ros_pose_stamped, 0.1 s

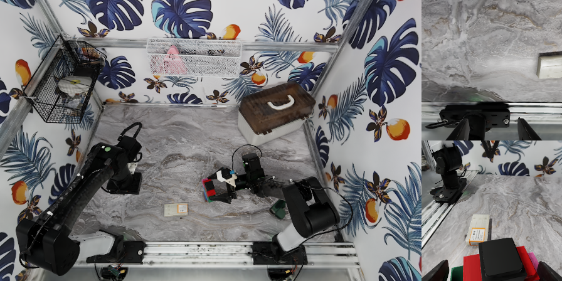R 219 -48 117, -12 96 -24, 99 12 -2, 85. L 178 248 171, -5 2 -100, 0 -100 -2, 49. Camera -123 -25 946, 57 -2 -82, 1 -100 2
right_pose: {position: {x: 0.2193, y: -0.0481, z: 0.1167}, orientation: {x: -0.527, y: -0.585, z: -0.404, w: 0.466}}
right_gripper: {position: 0.0845}
left_pose: {position: {x: 0.1778, y: 0.2482, z: 0.1706}, orientation: {x: -1.000, y: 0.001, z: 0.023, w: 0.011}}
left_gripper: {position: 0.0492}

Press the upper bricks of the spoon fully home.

right_pose: {position: {x: 0.2229, y: -0.0438, z: 0.1097}, orientation: {x: -0.535, y: -0.584, z: -0.404, w: 0.457}}
right_gripper: {position: 0.0801}
left_pose: {position: {x: 0.1777, y: 0.2482, z: 0.1705}, orientation: {x: -1.000, y: 0.001, z: 0.024, w: 0.011}}
left_gripper: {position: 0.0497}
